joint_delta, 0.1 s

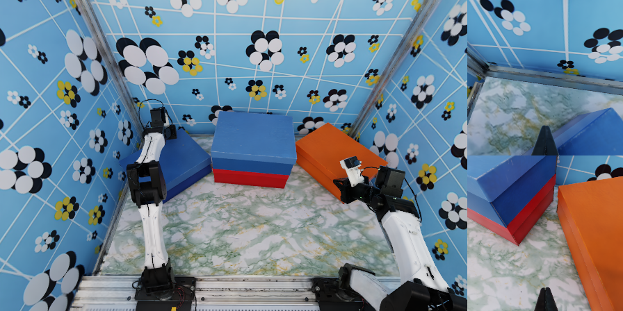R joints -16 61 48 -32 -33 -27, 312 -303 210, 73 35 -59, 42 -91 -1, 0. L joints 8 140 127 -28 0 0, 649 401 129, 73 11 -67, 15 -99 -1, 0. Camera -118 73 885, 63 0 -77, 1 -100 0

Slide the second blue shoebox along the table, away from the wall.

L462463480487493499500
